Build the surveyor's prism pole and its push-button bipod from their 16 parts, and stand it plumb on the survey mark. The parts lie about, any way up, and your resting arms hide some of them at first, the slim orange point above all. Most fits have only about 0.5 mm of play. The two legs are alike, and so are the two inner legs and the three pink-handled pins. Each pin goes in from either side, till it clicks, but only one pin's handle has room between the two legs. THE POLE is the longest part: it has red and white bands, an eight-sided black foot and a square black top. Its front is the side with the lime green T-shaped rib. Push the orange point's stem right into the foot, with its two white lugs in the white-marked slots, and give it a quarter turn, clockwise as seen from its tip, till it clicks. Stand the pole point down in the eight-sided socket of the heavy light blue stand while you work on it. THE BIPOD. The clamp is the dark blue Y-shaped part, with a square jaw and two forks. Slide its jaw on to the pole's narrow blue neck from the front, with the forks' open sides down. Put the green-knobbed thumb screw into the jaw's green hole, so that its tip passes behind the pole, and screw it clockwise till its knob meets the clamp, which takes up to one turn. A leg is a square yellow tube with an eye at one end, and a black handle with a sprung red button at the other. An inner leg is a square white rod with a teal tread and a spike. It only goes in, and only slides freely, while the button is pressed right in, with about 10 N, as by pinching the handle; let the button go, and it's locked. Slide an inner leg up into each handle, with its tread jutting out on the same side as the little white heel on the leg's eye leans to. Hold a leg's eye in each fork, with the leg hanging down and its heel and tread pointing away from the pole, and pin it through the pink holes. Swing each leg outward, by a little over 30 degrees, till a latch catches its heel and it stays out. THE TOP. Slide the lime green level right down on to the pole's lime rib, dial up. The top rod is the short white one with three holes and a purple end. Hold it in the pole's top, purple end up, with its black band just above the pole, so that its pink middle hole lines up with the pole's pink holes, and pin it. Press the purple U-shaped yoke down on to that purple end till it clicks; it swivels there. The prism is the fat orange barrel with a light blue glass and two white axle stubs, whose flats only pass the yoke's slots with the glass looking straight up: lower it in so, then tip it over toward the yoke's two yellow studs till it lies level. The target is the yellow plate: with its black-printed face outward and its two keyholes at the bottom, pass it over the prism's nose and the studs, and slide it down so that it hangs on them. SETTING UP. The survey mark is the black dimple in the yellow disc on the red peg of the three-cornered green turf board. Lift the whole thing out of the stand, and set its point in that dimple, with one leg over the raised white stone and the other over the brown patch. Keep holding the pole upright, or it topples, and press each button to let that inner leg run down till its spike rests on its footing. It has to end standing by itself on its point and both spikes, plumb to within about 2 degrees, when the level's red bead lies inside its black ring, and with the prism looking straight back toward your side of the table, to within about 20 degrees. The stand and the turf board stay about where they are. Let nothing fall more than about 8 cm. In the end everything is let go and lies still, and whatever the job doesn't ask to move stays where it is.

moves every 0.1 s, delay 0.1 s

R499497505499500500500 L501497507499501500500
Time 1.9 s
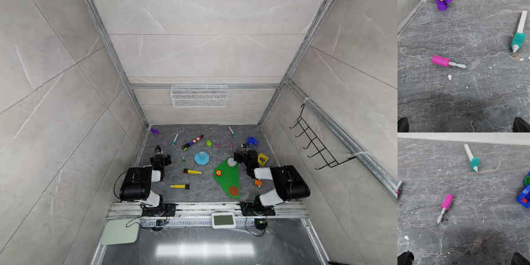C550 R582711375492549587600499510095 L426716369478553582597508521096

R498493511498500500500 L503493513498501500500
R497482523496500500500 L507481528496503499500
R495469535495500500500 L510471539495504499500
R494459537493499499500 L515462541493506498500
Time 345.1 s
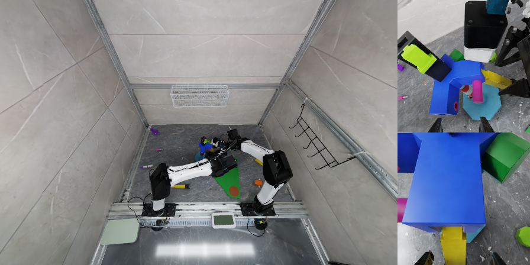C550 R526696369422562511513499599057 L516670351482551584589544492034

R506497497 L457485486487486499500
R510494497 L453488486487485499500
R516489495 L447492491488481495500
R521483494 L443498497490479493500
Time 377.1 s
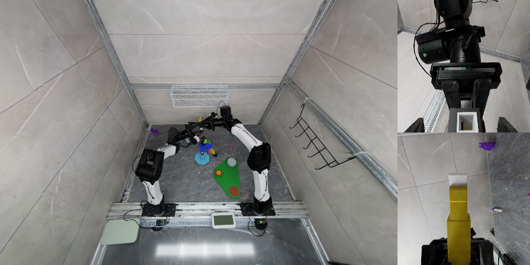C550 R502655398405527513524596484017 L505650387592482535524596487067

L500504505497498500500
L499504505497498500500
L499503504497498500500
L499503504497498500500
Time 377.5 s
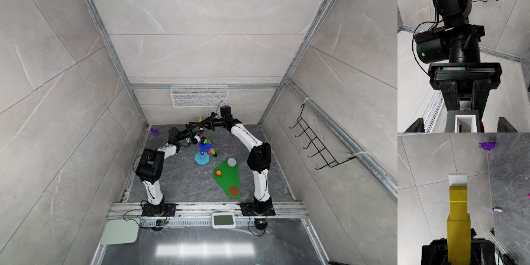C550 R502655398405527513524596484017 L505651388592482536524596487067

L499502503498498500500
L500501502
L500500501
hold
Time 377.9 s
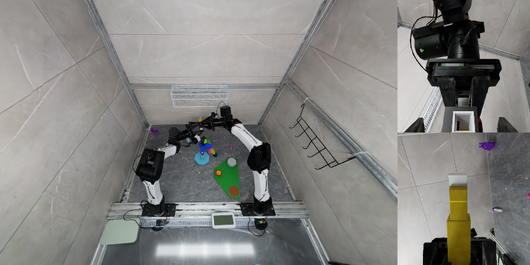C550 R502655398405527513524596484017 L505652389591483538525596485067

hold
hold
hold
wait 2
L500499499500500500460
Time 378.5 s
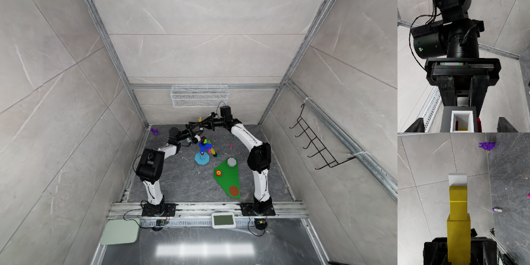C550 R502655398405527513524596484017 L505652389591483538524596485067

L500499499500500500460
L500499499500500500460
L499498499500500500471
L499499499500501500475
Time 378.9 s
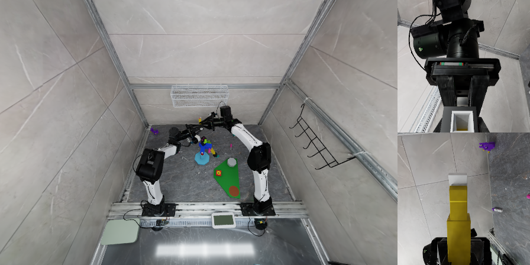C550 R502655398404527513524596484017 L505652389591483538524596485027

L499499499500501500475
L500499499500501500475
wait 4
R500500500499500500540
R500500500499500500540
R500500500500500500532
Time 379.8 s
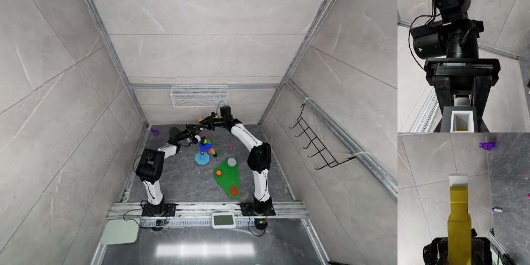C550 R502655398404527513524596484054 L506652388591483537524596484026

L499498500
L499498501
L499498501
L499498501
L499498501
R501500500 L499498501
R503499500 L499498502501498500490
R508498499 L500499502
R511497497
R519495496 L495490498502493500490
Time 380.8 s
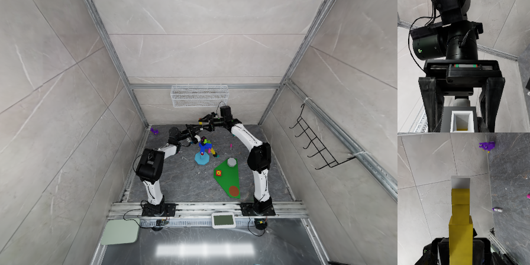C550 R502655398404527513524596484057 L506652389591483537524596484026

R526494495 L491480493503488499490
R533499498504501498500 L487479491505482500490
R536505499506502496500 L486484489507479501490
R537516504510504493479 L490501496506479503490
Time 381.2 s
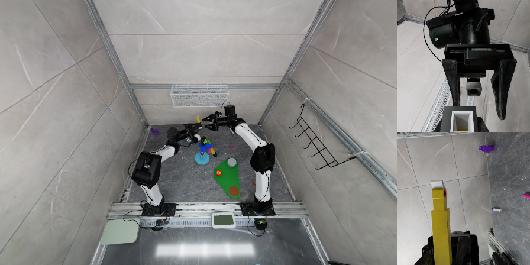C550 R511653398405527516525596486057 L502644386585479548527596493026

R536525508513505490479 L492517503504480504490
R527523508512504491488 L495521506502485504490
R527526511513505489500 L496516504501490503490
R529527513515506488500 L497508502502495502490
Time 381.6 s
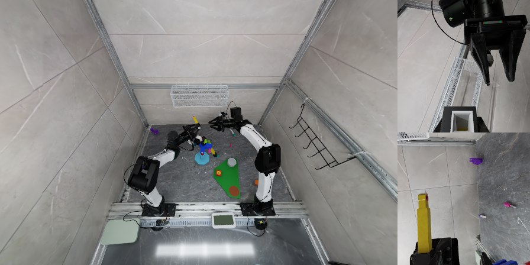C550 R520659400408532523531595494036 L500647387577480560525597500026

R526523511514506489500 L500506499501498502490
R530523515515507488500 L501506497
R532523517518507486500 L501506497
R527518515516506488500 L501506497
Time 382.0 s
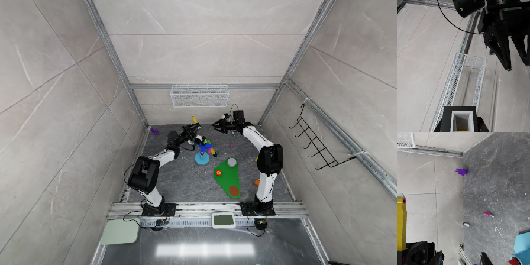C550 R527667402413538530540592500036 L500647388576480562524597502026

R530521516516506486500 L502503497
R532522518517506485500 L502500497
R528519515515505486500 L501499498
R532522516515505485500
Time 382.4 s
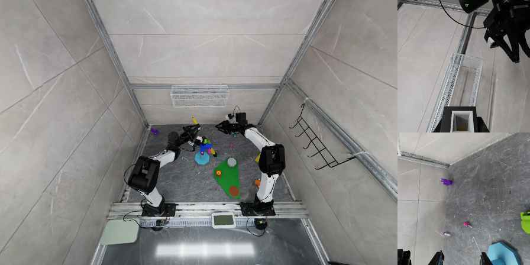C550 R537675406420545540553584510036 L500649387577481561523597501026

R534523517516505483500 L499498499
R529520515514504485500 L499497499
R532522516513504483500 L499497499
R533523517514504482500 L499498499
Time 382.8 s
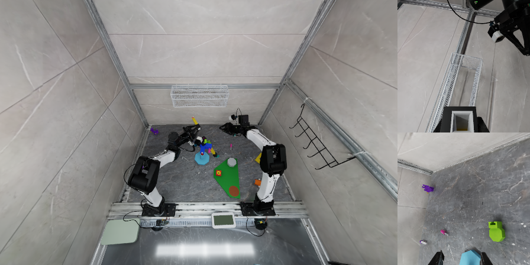C550 R544680409427550547563576516036 L500649387577481561523597501026

R529522515511503484500 L500498500
R532528515510503482500
R535531517510503481500
R530531515508503483500
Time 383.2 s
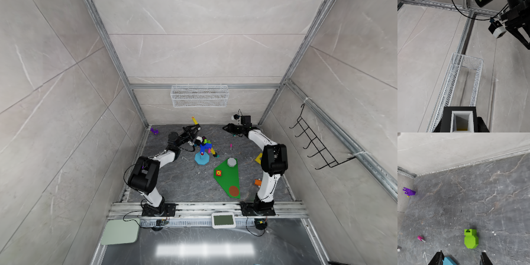C550 R553684413437555556575562523036 L500648387577481561523597501026

R533538515506503481500
R535543517506503480500
R530543515504502482500
R534547515503502481500
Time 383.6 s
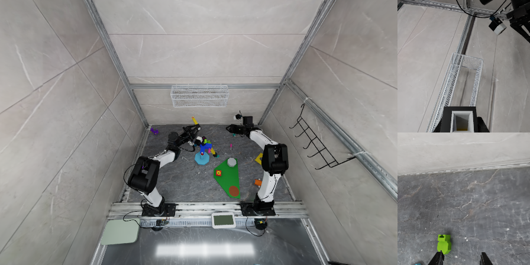C550 R561688416446558561583549526036 L500648387577481561523597501026

R536548515503502479500
R531542513502502481500
R534543514502502480500
R534542514501501480500
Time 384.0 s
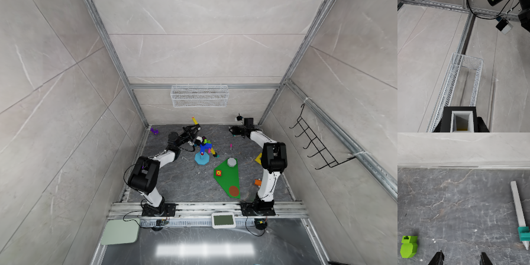C550 R569696420457564564590533527036 L500648387577481561523597501026

R532540514501501481500
R530536513501501483500
R526528514502501485500
R523522514502501487500
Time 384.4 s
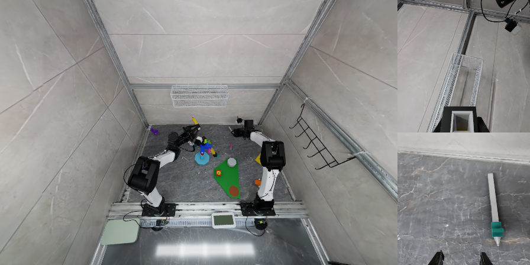C550 R577705421467570564594518528036 L500648387577481561523597501026

R520519514502501488500
R518519512501501490500
R516518510501501492500
R515518509500501493500
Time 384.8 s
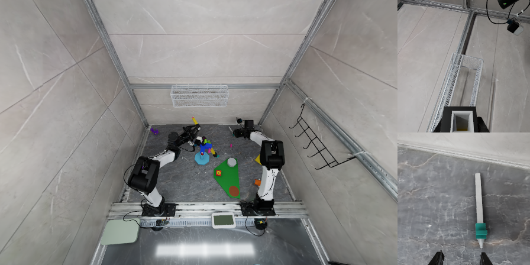C550 R581708423474571565595509529036 L500648387577481561523597501026

R515518509500501493500
R515518509500501494500
R514518509500502494500
R512517508499502495500
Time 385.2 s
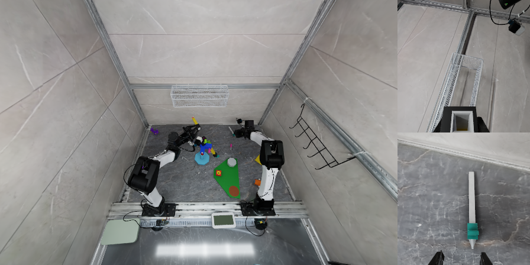C550 R583710424477572565595504530036 L500648387577481561523597501026

R509515507499502496500
R508513506499502497500
R507514505
R507514505
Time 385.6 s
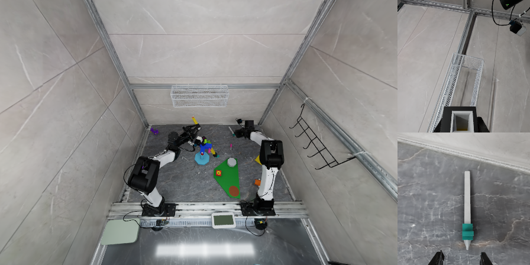C550 R585710425479572566596501530036 L500648387577481561523597502026

R506514505
R505513503
R504508502
R503502502
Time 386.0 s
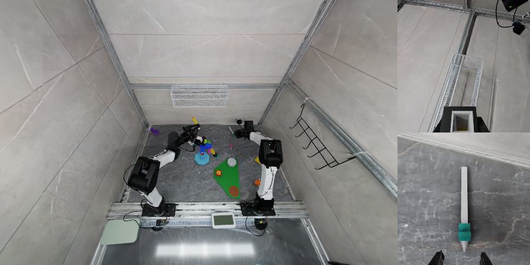C550 R586714426480574565596501529036 L500648387577481561523597502026

R501498502
R500497502
hold
hold
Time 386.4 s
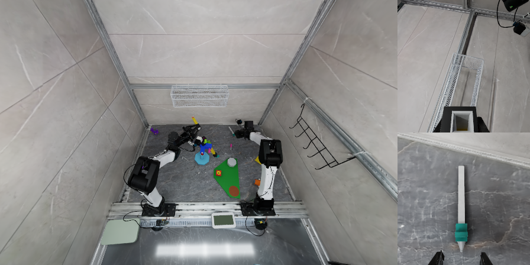C550 R586714426481574565596500528036 L500648387577481561523597502026

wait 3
R499507503
R498514507
R497521510
R496524510
